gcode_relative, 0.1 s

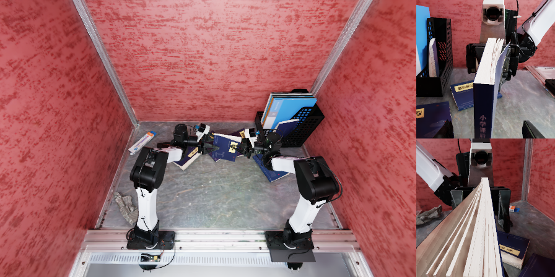R 379 -67 223, 18 98 0, 98 -18 -5, 14. L 390 11 218, -9 -100 0, -99 9 7, 58. Camera -119 62 883, 63 -1 -78, 0 -100 1

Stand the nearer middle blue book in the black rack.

T1 G91 G1 X-0.8 Y7.8 Z3.9 A-0.1 B0.1 C-4.7 S0.0
T2 G91 G1 X1.3 Y12.7 Z0.5 A0.0 B0.0 C0.0 S59.3
